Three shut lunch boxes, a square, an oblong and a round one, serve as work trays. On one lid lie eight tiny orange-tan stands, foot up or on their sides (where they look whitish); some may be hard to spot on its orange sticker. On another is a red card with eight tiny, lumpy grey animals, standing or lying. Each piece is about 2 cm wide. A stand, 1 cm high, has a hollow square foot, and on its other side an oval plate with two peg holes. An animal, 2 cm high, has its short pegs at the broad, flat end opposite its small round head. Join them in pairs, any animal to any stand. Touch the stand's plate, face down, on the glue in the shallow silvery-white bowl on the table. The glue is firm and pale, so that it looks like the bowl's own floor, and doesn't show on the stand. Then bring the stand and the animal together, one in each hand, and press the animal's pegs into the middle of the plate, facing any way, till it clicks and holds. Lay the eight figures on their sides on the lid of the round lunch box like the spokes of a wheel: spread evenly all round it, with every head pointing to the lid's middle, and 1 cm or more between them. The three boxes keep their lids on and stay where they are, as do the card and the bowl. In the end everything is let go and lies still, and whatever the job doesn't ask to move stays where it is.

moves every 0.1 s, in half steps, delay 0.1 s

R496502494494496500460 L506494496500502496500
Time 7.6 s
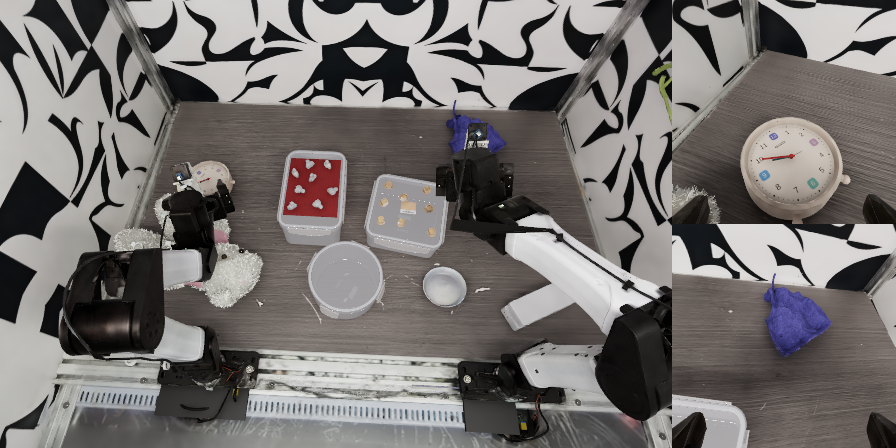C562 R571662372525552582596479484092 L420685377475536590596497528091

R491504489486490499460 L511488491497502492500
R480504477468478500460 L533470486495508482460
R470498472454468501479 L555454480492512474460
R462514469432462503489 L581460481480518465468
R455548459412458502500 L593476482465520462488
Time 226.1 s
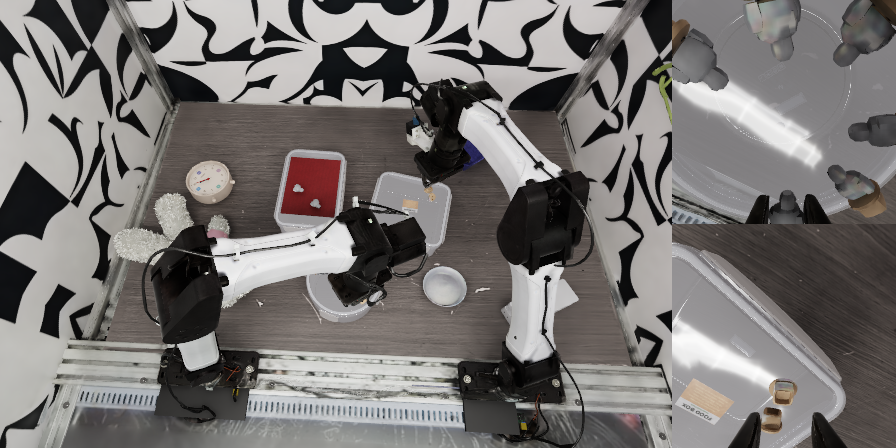C562 R554682376499600505589499546027 L510685311499600501586501551020

R498506502
R500506500
R500506500
R500506500
R500506500
R500506500
R500506500
R500506500
R500506500
R500506500
R500504500
R500504500
R500504500
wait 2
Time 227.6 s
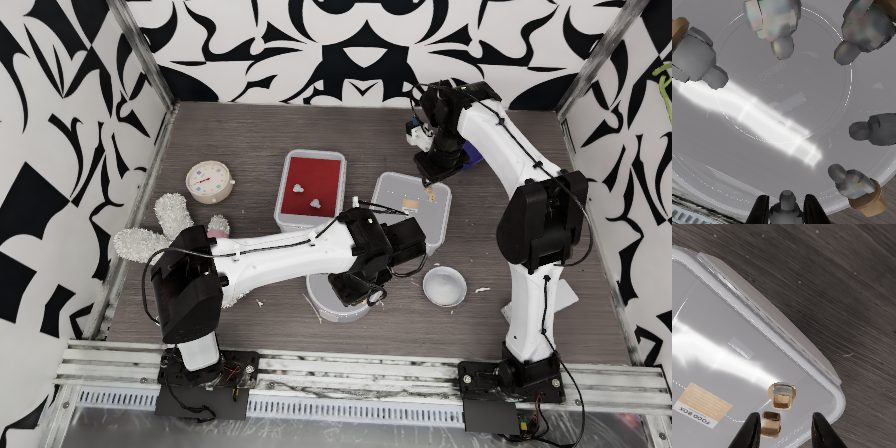C562 R554683376499600505589499546027 L510685311499600500586501551020

hold
hold
R500498498500506500500 L500498500500500500514
R500500496498512500500 L500498500500500500510
R500504494498518500500 L500498500500500500508
R499510492496520498500
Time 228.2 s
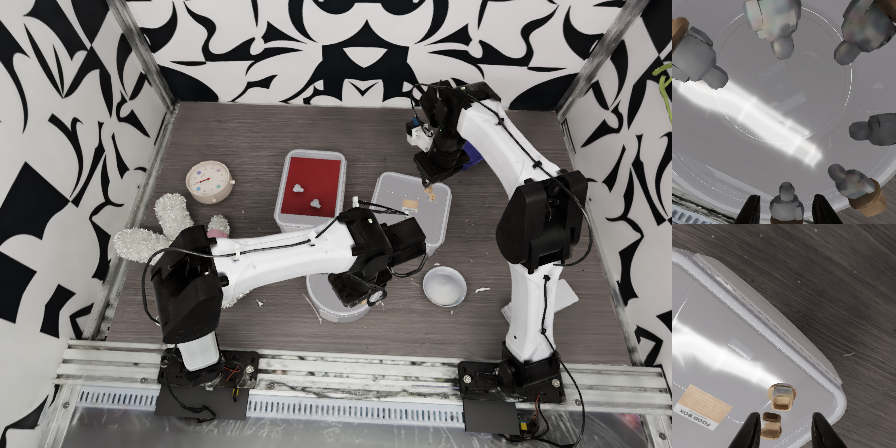C562 R554683376499600504590499544027 L510685311499600500586501551030

R499520492494516498500 L496488504502510498500
R499528492492510497500 L495476508504522494500
R497532492490506497500 L484454527509548491512
R497532492490504497500 L473430546513572487512
R500522494494502498500 L461432571513592491508
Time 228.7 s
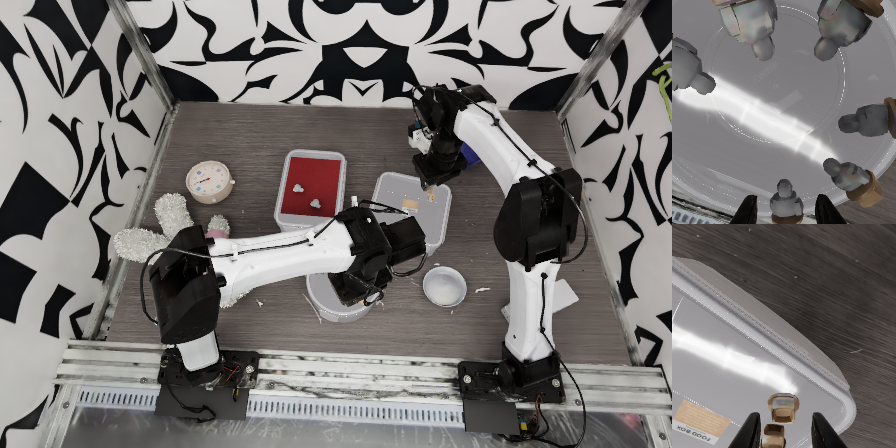C562 R554686376500600501593500537027 L509683312500600501592499540037

R500510494 L452446585514604499500
R500502494 L446470590513612509500
R500502496 L444484586511618515500
L446486588511622517500
L446492590509624519500
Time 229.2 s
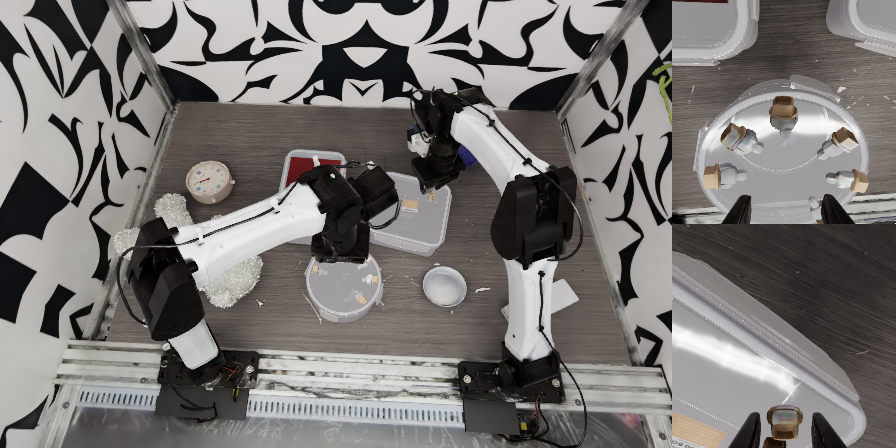C562 R554689375500600499593500537027 L501674330505600505597497477041

L446496590507626522500
L446496590505626522500
R498496500 L446494590505626520500
R498494500 L446492588503628520500
R498494500 L446492588503628520500
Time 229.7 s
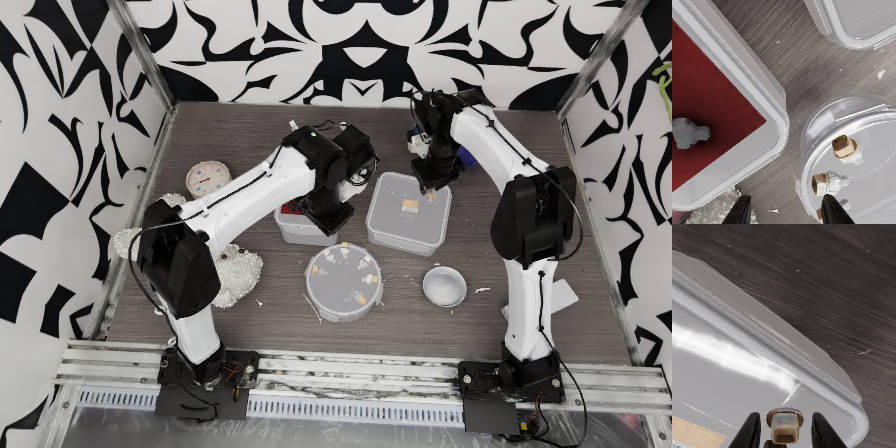C562 R554689375500600498593500537027 L493673346500600507564505424041

R498494500 L446492588501630520500
R500494500 L446494586501630520500
R500494500 L446496586499628520500
R500494500 L451498577499610518500
R500494500 L459500571499594514500
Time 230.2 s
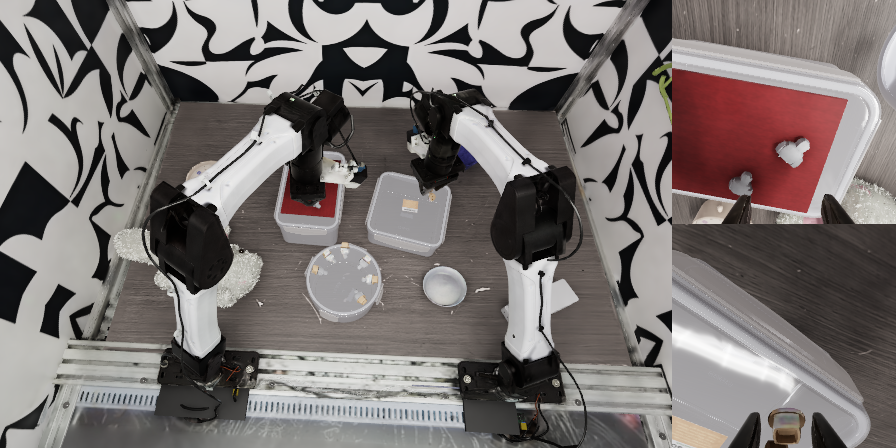C562 R554689375500600498593500537027 L483671365496599510490510401041

R500496500 L469512546497566512500
R500496500 L478522528493542511500
R500496500 L485520511492524507500
R500496500 L488512507496514504500
R500496500 L488504505498506502500
